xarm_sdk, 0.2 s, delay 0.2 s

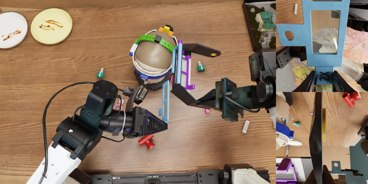R 213 -129 262, 12 72 -68, -99 14 -3, 5. L 149 -13 279, -7 -93 -35, -4 -34 94, 19. Camera 36 34 888, 33 1 -94, -3 -100 -3
right.set_servo_cartesian([213.2, -129.2, 261.6, -177.1, 46.8, -95.6])
right.set_gripper_position(46)
left.set_servo_cartesian([149.0, -13.2, 278.8, 110.3, -0.7, -4.8])
left.set_gripper_position(176)

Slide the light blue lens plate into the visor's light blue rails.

right.set_gripper_position(0)
left.set_servo_cartesian([139.8, -15.8, 298.9, 108.0, -2.6, -7.6])
left.set_gripper_position(0)
